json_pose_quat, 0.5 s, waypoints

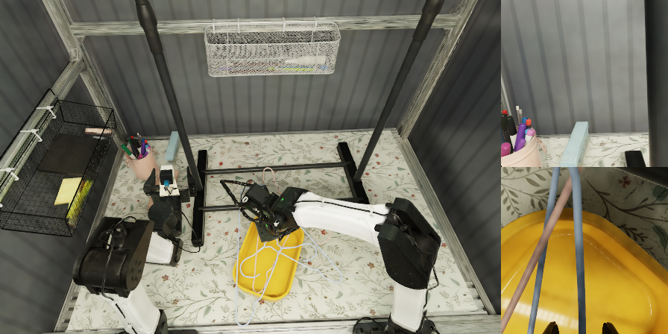R 277 -6 82, 33 5 -94, 29 -95 6, 25. L 419 287 196, 98 10 15, 12 -99 -12, 92. Camera -133 51 871, 64 0 -77, -3 -100 -3
{"right": {"position": [0.277, -0.006, 0.082], "rotation": [0.003, 0.974, 0.151, 0.168], "gripper": 0.025}, "left": {"position": [0.419, 0.287, 0.196], "rotation": [0.083, -0.652, 0.007, -0.753], "gripper": 0.092}}

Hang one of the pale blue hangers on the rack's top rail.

{"right": {"position": [0.277, -0.006, 0.083], "rotation": [0.004, 0.974, 0.153, 0.169], "gripper": 0.000}}
